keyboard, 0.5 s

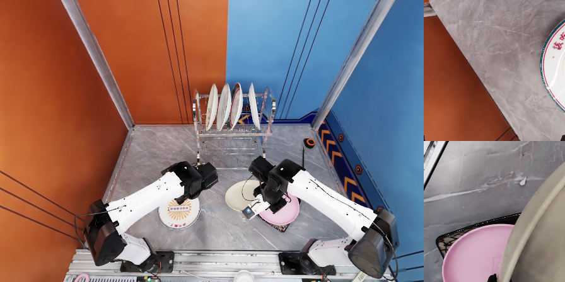R 186 731 280, -5 100 -2, -56 -1 83, 4. L -171 678 363, -52 68 52, 40 73 -55, 95. Camera 889, -2 77 64, 100 2 0

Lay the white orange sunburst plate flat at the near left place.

R> a55 f14 w6 i3 q9 j4 x4 L> a27 r32 w28 i4 j1
